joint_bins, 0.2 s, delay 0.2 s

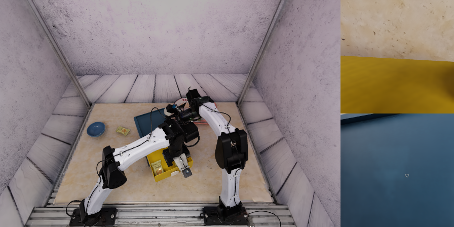R joints 17 115 106 -64 -58 -72, 375 -44 235, -8 85 -51, 99 12 4, 86. L joints -62 128 133 -91 4 94, 201 -86 176, -3 -9 -100, -42 91 -7, 57. Camera -126 -58 892, 66 0 -75, 0 -100 -1

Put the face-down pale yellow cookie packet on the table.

128 128 128 128 128 128 255 128 128 129 127 129 127 155
